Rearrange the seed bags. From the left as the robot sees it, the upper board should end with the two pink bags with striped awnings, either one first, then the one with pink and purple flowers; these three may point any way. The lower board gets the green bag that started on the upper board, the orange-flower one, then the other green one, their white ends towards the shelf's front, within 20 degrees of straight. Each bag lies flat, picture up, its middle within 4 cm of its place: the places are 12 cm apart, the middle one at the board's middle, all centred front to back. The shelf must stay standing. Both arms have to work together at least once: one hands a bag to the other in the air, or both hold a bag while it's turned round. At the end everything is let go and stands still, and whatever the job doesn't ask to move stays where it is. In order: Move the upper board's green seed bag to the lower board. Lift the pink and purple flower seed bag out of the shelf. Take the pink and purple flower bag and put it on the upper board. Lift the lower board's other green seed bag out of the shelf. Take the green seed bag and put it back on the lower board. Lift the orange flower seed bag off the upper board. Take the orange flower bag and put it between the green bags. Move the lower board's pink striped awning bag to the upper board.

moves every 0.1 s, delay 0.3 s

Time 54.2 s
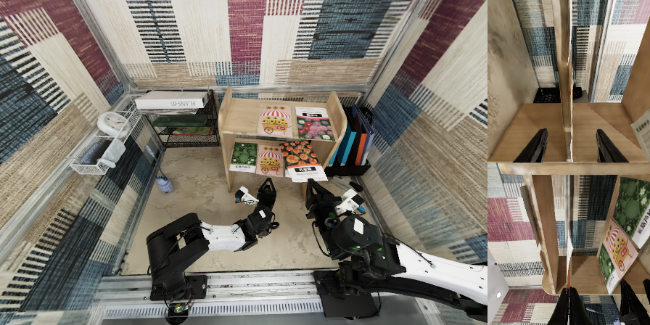C552 R550610319491502600500600498002 L523648342520500598502400500046

R505501500500505498499 L503501511
R504501500500504498499 L503502511
R503500500500503498499 L505502509
R503500500 L505502509
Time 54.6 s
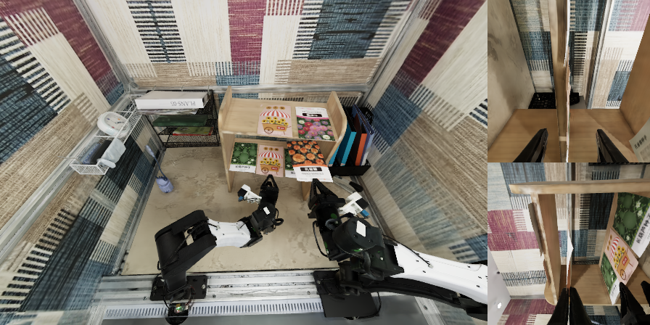C552 R553610319498500600498600500002 L525647346516499599500400499046

L506502510
L507503510
L508503510
L508504507
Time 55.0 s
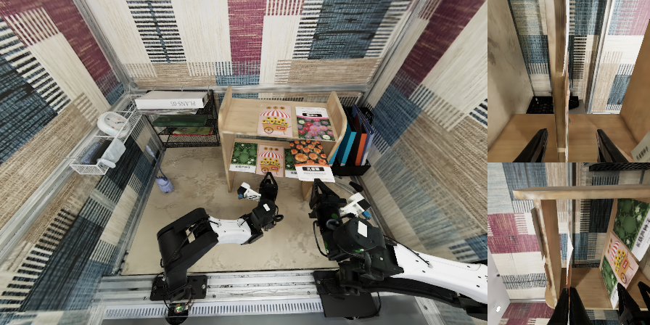C552 R554610319501500600498600500002 L524647348514498599499400498046

L507505504
L507505502
L507504502
L506505502
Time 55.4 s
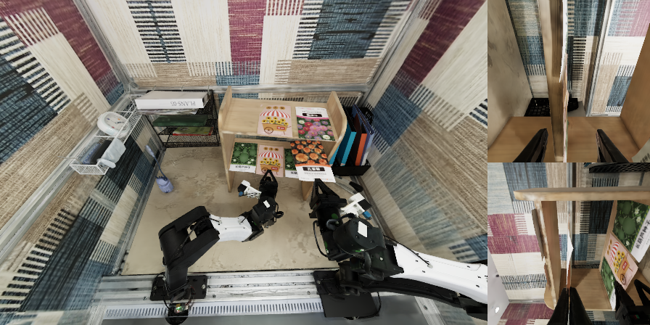C552 R554610319501500600499600500002 L524647351513498599499400498046

L506504502
L505504502
L503502501
hold
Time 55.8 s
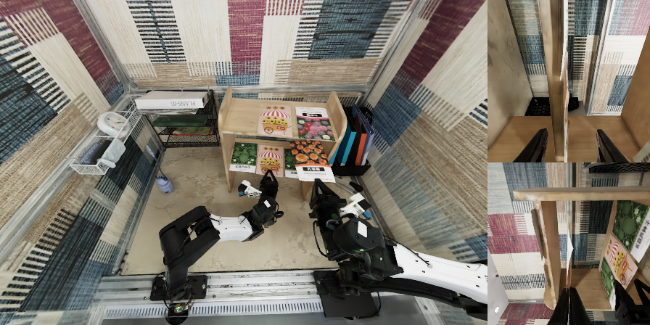C552 R554610319501500600499600500002 L525647351514499599500400499046

hold
hold
hold
R500500500 L500499500500499499460
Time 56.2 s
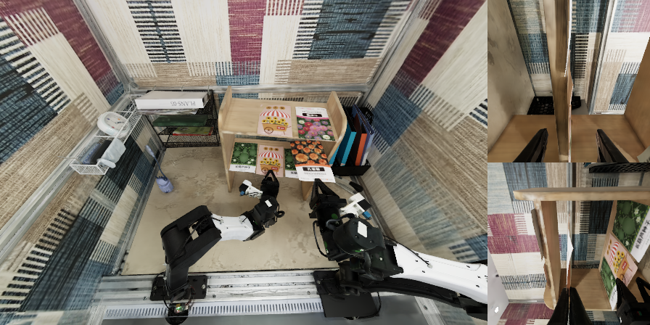C552 R554610319501500600499600500002 L526648351515499599501400499046

L500499500500499499460
L500500500500499499473
L499501500500499500495
hold
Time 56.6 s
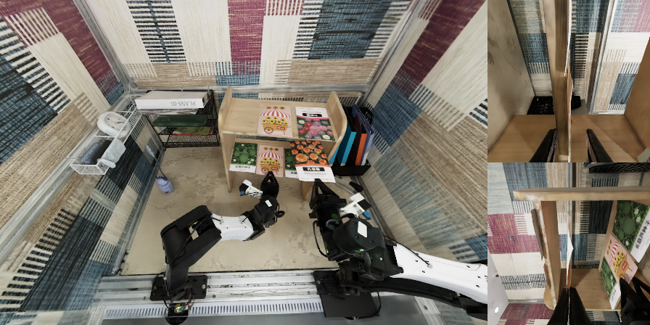C552 R554610319501500600499600500002 L526648351515499599501400499016

hold
hold
hold
L499493499501500499499
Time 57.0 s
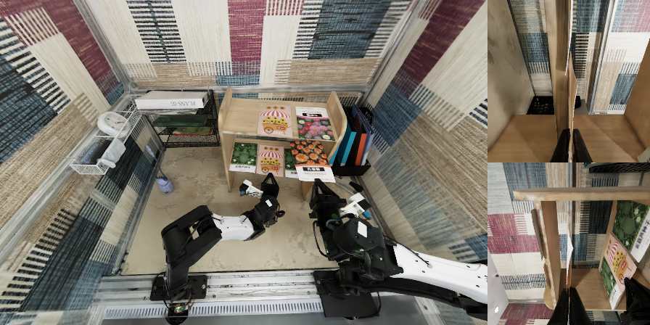C552 R554610319501500600499600500002 L526648351515499599501400499002

L500486498502500499499
R499500501 L499475495504500499499
R499501501 L497464491507500499499
R499502503500501500499 L490459484507499498499
R500504504500503500499 L485455475508499497499
R499506507501504500499 L479458467507498497499
R497508508501505501499 L475467464505498499499
R498508510501505501499 L473472464504497500499
